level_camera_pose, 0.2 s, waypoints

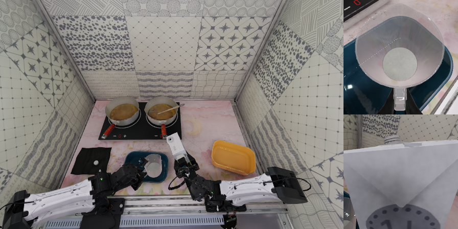R 50 667 300, -34 2 94, 90 -27 33, 50. L -137 803 256, 49 73 48, 71 -2 -70, 13. Camera 890, 1 78 63, 100 -1 0
R513667325466502594590473533050 L466701314549573548571498430013

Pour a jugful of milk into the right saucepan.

R513667325466502594590473533006 L465702315548572551573501431000
